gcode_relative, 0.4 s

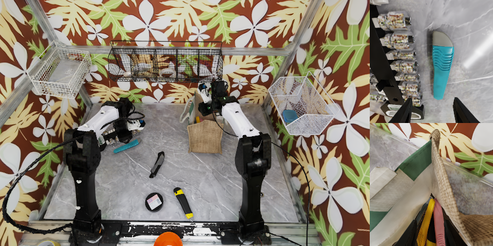R 543 -146 186, 58 35 -74, 50 -87 -1, 33. L 427 263 74, 5 12 -99, -87 -49 -10, 51. Camera -120 -56 886, 63 0 -78, 1 -100 0

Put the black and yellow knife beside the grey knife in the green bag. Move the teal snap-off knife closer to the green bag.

T1 G91 G1 X-33.6 Y-6.6 Z64.7 A-2.6 B5.5 C-11.8 S42.2
T2 G91 G1 X0.0 Y0.0 Z0.0 A0.0 B0.0 C0.0 S50.9
